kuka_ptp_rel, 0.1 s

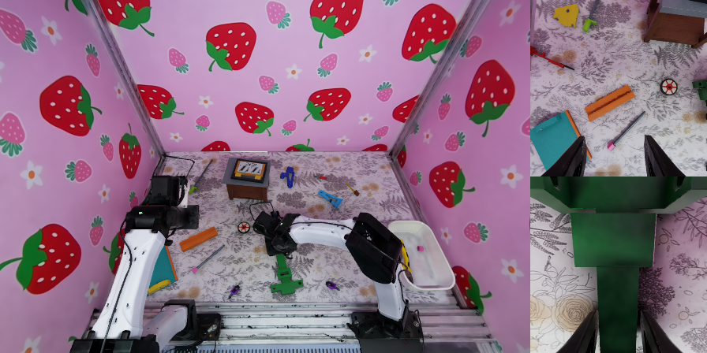R joints 56 116 77 -42 12 45, 254 15 14, 26 4 -97, 16 -99 0, 41. L joints 0 62 66 -62 0 0, 265 302 222, 50 0 -87, -1 -100 0, 53. Camera -122 61 885, 64 0 -77, -1 -100 -1

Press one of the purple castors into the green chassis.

R: PTP_REL {A1 0.02, A2 -0.61, A3 0.67, A4 -1.37, A5 0.01, A6 0.02}
R: GRIP(42.3)
L: PTP_REL {A1 -1.70, A2 1.26, A3 -0.16, A4 1.61, A5 0.80, A6 0.76}
L: GRIP(44.0)
